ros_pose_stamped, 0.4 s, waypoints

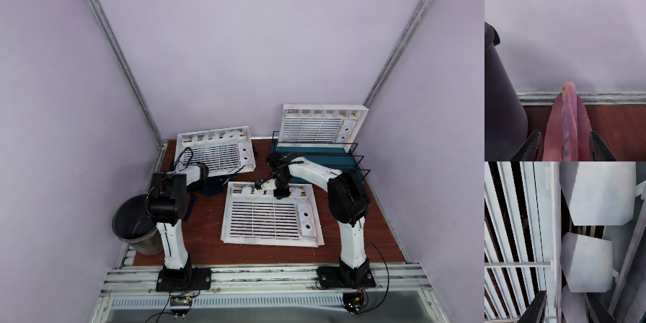R 342 -91 46, 2 2 -100, 100 -6 2, 35. L 335 429 108, 3 94 -33, 100 -3 0, 41. Camera -116 77 861, 63 0 -78, -1 -100 -1
right_pose: {position: {x: 0.3422, y: -0.0913, z: 0.0457}, orientation: {x: -0.727, y: -0.687, z: -0.016, w: 0.001}}
right_gripper: {position: 0.0349}
left_pose: {position: {x: 0.3348, y: 0.4293, z: 0.1079}, orientation: {x: -0.584, y: -0.569, z: -0.416, w: 0.404}}
left_gripper: {position: 0.0410}

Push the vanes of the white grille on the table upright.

right_pose: {position: {x: 0.3373, y: -0.0988, z: 0.0318}, orientation: {x: -0.730, y: -0.684, z: -0.002, w: 0.000}}
right_gripper: {position: 0.0359}
left_pose: {position: {x: 0.3387, y: 0.4270, z: 0.1177}, orientation: {x: -0.579, y: -0.552, z: -0.434, w: 0.414}}
left_gripper: {position: 0.0417}
